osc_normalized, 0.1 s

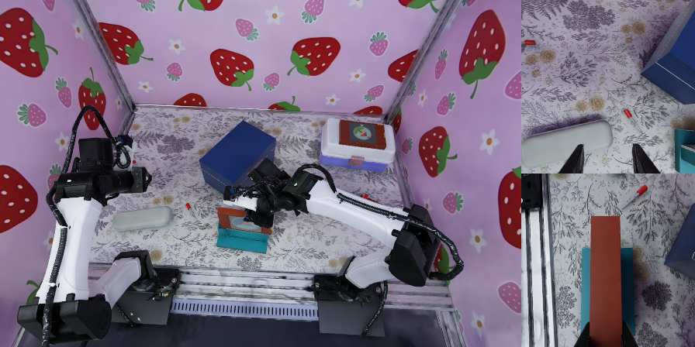R 155 0 172, 6 54 -84, 99 -11 1, 20. L 227 305 233, 60 -11 -80, -1 -99 13, 38. Camera -194 -42 911, 56 1 -83, 4 -100 1

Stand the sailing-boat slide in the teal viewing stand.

[0.001, 0.007, -0.046, 0.002, -0.005, -0.001, 1.00, 0.000, 0.000, 0.000, 0.000, 0.000, 0.000, 0.18]
